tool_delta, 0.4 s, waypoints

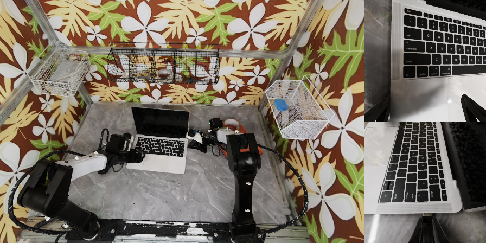R 50 871 505, -79 60 9, 12 2 99, 13. L -242 856 434, 33 83 45, 94 -32 -10, 94. Camera 888, 0 79 61, 100 0 0

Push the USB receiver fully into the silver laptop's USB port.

R499499507499509497493 L499504501499500501499
